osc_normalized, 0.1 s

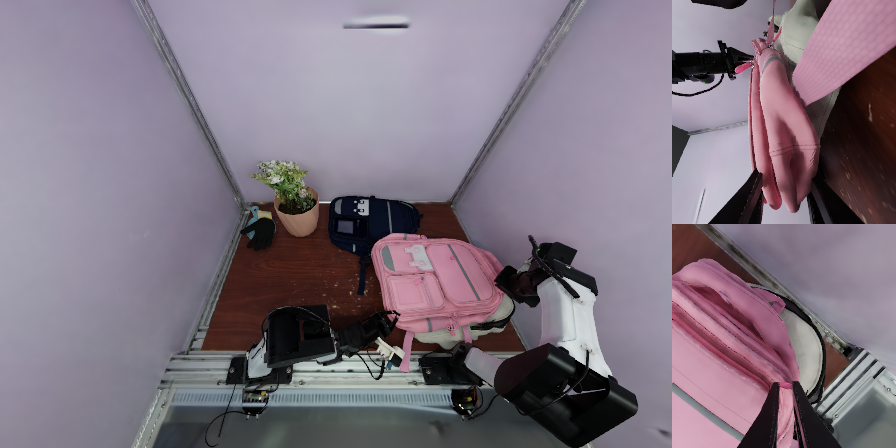R 201 -477 162, 25 -27 -93, -76 -65 -1, 11. L 142 -122 95, 50 -86 -8, 13 17 -98, 33. Camera -51 61 790, 64 1 -77, 0 -100 -1

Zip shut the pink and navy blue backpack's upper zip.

[0.061, -0.027, -0.002, 0.002, 0.002, 0.130, 1.00, 0.002, 0.000, 0.000, 0.000, 0.000, 0.000, 1.00]
